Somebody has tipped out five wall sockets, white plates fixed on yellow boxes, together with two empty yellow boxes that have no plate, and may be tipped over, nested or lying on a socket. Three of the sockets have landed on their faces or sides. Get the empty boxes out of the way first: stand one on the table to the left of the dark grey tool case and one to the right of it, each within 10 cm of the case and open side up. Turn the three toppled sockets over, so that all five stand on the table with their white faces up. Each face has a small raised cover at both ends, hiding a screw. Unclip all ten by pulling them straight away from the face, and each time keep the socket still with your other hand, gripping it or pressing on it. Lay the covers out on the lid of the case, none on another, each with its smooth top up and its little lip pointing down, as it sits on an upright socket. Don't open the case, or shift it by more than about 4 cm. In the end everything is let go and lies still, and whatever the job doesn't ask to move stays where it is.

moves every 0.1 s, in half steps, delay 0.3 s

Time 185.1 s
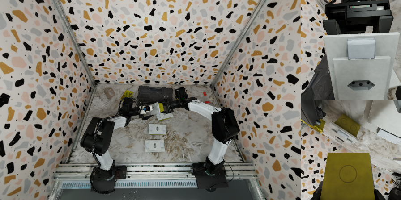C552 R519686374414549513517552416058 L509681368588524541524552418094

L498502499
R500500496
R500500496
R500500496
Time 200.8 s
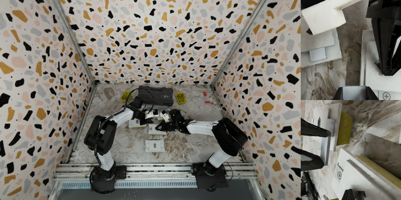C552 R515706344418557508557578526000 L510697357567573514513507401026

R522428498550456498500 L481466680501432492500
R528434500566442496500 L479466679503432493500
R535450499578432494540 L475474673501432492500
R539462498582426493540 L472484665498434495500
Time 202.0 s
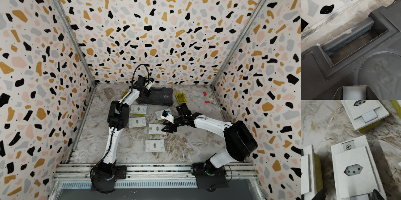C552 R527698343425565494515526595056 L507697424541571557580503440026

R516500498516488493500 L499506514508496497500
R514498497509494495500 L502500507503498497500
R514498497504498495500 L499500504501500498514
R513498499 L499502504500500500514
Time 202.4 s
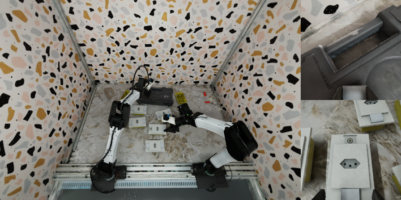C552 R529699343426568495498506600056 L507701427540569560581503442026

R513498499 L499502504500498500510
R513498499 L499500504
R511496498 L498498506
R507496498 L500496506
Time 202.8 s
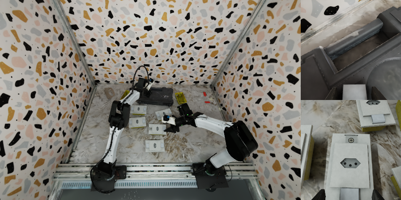C552 R529699343427568495496503600056 L507701427541569560581503442039

R503496499 L500496506
L500496506
L492476499500498500500
L486456492497496501500
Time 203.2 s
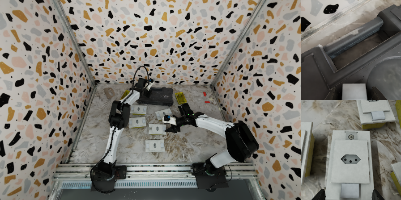C552 R530699343428569495497503600056 L507702427540569560581503442040

L488434480494498500500
L490414470491498496500
L503416439480498490500
L518418410472500483500
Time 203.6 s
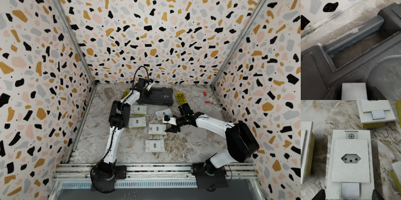C552 R531699343428570495497503600056 L507702426540570559581502442040

L533422371459498478461
L540436342447498475461
L551452320439500474482
L556462314436500473500
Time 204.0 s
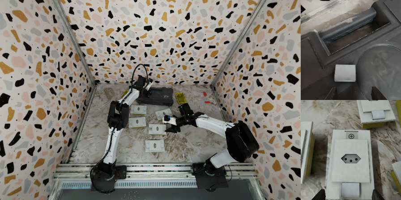C552 R531699343428570495497503600056 L506698419540576551583493444029

L551470314436498473500
L548472317436496473500
L549476320436496471500
L550474322436498471500
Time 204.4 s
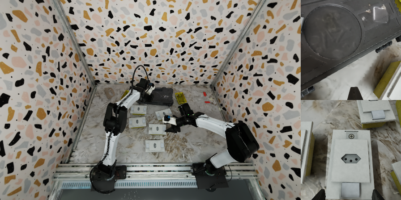C552 R531699343428570495497503600056 L512694395548583528582470451000

L553478332441498468500
L554480341446500468500
L547486359453500473500
L541486379460500476500
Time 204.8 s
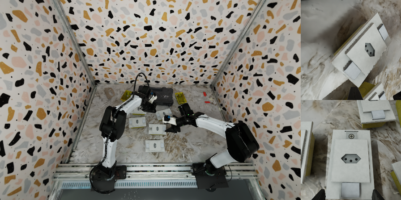C552 R531699343428570495497503600056 L518695370556583503579448467000

L527486410472502483500
L514488430480502490500
L508480458490502492500
L506474472495502491500
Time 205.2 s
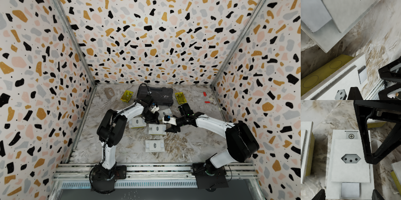C552 R531699343428570495497503600056 L523699350562577484575436483000

L505470481499502491500
L507470481499504491500
L505470481499504491500
L505472481498504493500
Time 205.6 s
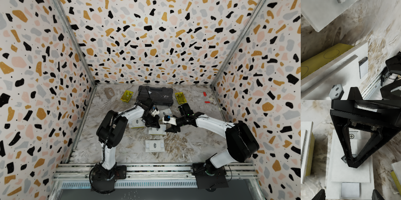C552 R531699343428569495497503600056 L524701345563575480574434487000

L505476483498504493500
L503486486
L498498489
L497504492
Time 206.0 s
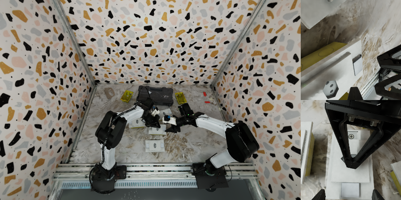C552 R531699343428569495497503600056 L525698344565574480573432486000

L497504497
hold
hold
hold
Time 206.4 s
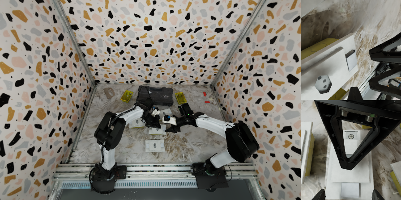C552 R531699343428569495497503600056 L525697343566572479571431487000

hold
R493512512506502500500 L502520505
R484524524512504503500 L503540508503502499500
R488536521508504501500 L502552505502502501500
R494552510 L499562502
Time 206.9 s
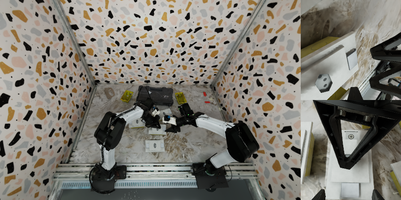C552 R530699343428569496497503600056 L525697343566572478572431487000

R498554499498502495500 L499550502
R500550494496502494500 L501534503
R508546484490502492500 L503526508
R517546474484502492500 L503530508
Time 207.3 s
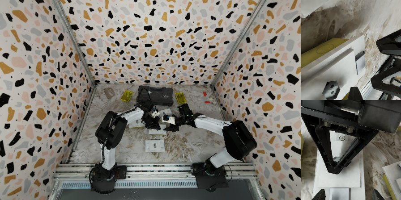C552 R529701347427568500498498600056 L524702342565572478572432487000

R516540476484502492500 L481554495496498516500
R512534479486502492500 L457578483492498531500
R509528482488502493500 L437596473489496545500
R508528484488502493500 L418616463484496558500
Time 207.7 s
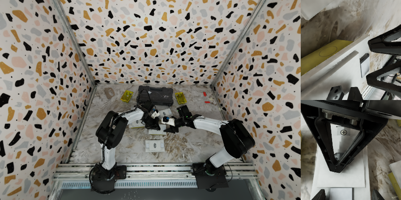C552 R529705346427569499498499600056 L525703342566572478571431486000

R510528485488502493500 L396638453480494572500
R510528485488500493500 L376662445477492586500
R510524485490500494464 L376660445475492585500
R508520486491500494464 L379656446478492584500
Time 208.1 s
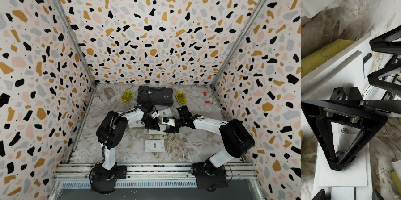C552 R530706345428569499499500600056 L524704342565572478571431486000

R508518490494502493480 L379656446478492584500
R510518497498502493495 L379656446478492584500
R510518497497502492495 L379656446478492584500
R508518497497502492495 L379656446478492584500
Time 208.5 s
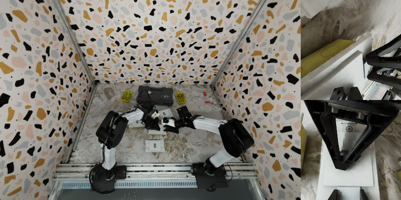C552 R530706344428569496498503600026 L524704342565573478571431485000

R498494506504500501505 L379656446478492584500
R487470516512498509500 L379656446478492584500
R478446524516496515500 L379656446478492584500
R469424529522494521500 L379656446478492584500
R472424528520494521500 L379656446478492584500
R475424525518496520500 L379656446478492584500
R475424525518494520500 L379656446478492584500
R475424525518494520500 L379656446478492584500
R474426522518494520500 L379656446478492584500
R474426522518494520500 L379656446478492584500
R474426522518494520500 L379656446478492584500
R474428522518494520500 L379656446478492584500
R475436520518494520500 L379656446478492584500
R486474509509496510500 L379656446478492584500
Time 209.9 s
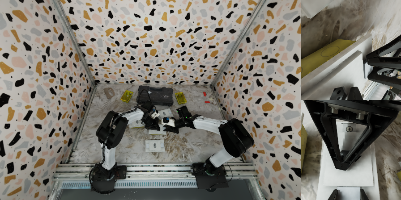C552 R530706344428569496498504600026 L524704342565573478571431485000

R502522494 L379656448478492584500
R508536490492502493500 L379656446478492584500
R510536491492502493500 L379656446478492584500
R509532493492502493500 L379656446478492584500
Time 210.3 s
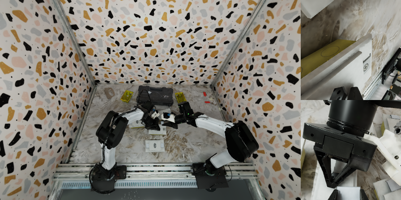C552 R525693348420560501495491599026 L524704342565573478571431485000

R508522497494502493500 L379656448478492584500
R504512500 L379656446478492584500
R504506500 L379656446478492584500
R504506500 L379656446478492584500
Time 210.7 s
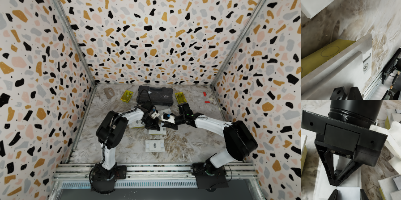C552 R526696347421561499495495600026 L524704342565573478571431485000

R504504500 L379656446478492584500
R503504499 L379656446478492584500
L379656446478492584500
L379656446478492584500
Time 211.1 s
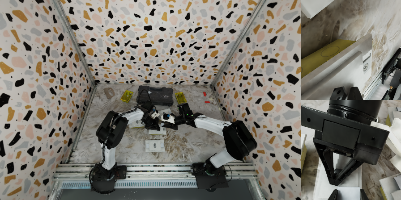C552 R526696347421562499495495600026 L524704342565573478571431485000

L379656446478492584500
L379656446478492584500
L379656446478492584500
R516500502497496501500 L412612461482494562500
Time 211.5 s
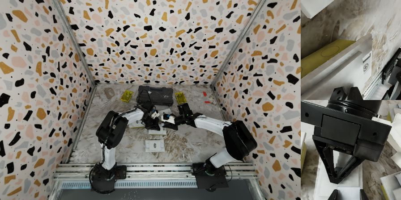C552 R526697347422563499495496600026 L524704342565573478571431485000

R535502503496492500500 L445570476489496539500
R551498533492500499500 L477530493495498517500
R556488561492506499500 L508492507501500498500
R532478600493518495500 L502474507
R511476625495526491500 L493458506497498501500
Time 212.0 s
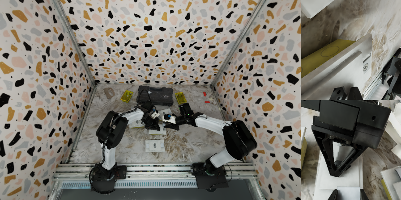C552 R530699348423564498496498600026 L524704342565573478571431485000

R493476643493532491500 L494448509501496498500
R491480655489538489500 L494440509505496493500
R491482660488544491500 L501454486508496486500
R496486664486548492500 L506470468507494481500
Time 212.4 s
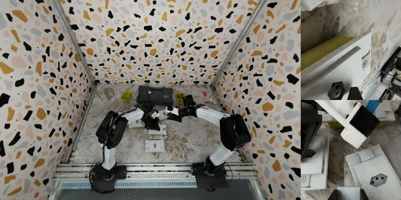C552 R535696365425567505506499600026 L524702341564573477572432487000

R500490663487550495500 L501488427502492479500
R502494664487552495500 L497494402501492477500
R508500656490552498500 L499492399500494478500
R510502644492550499500 L499486414500494478500
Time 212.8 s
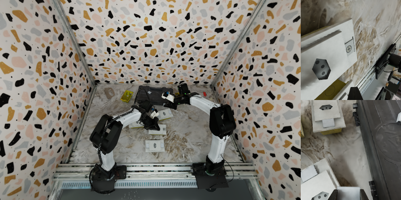C552 R531694392430570517524501597026 L523696337568570479569429486000

R512504618497540503500 L501490442500496485500
R509502598500532504500 L498500456497496492500
R507516565505520504500 L501502481
R501528546509512506500 L504500495
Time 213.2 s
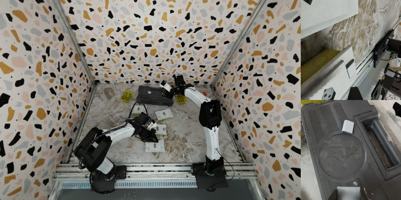C552 R530694417437571530545502589026 L519697317573565478564424489000

R503536525507506503500 L508496507
R502538518506504502500 L507496509
R499520513505502504500 L508496507
R494500510504502506500 L506496507
